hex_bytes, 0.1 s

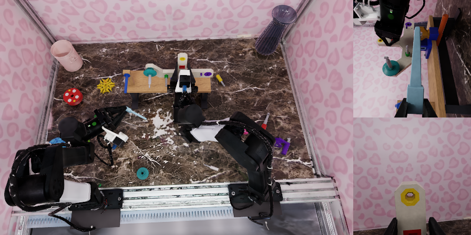R 21 625 417, 3 -29 96, 100 6 -2, 37. L -193 716 293, 83 0 56, 0 100 -1, 17. Camera 879, 0 94 34, 100 0 0

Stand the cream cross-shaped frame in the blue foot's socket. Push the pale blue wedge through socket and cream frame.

7E87E78188287597CE9AA800800800800800800FD4
